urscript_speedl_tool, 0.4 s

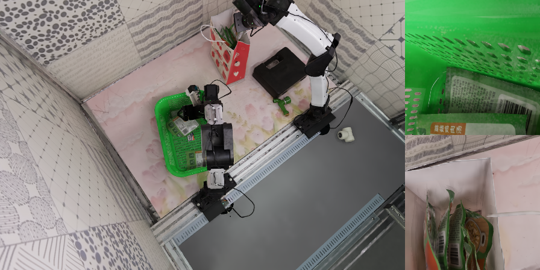R 160 729 718, -19 75 63, 95 0 30, 9. L -72 971 422, -69 69 22, 71 57 42, 74. Camera 1033, 1 95 31, 100 -1 0

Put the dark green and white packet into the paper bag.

speedl(in_tool([-0.007, -0.001, 0.009, 0.00, 0.00, 0.00]), a=5) # right
rq_move(255) # right
speedl(in_tool([0.023, -0.057, -0.004, 0.26, 0.00, 0.22]), a=5) # left
rq_move(42) # left
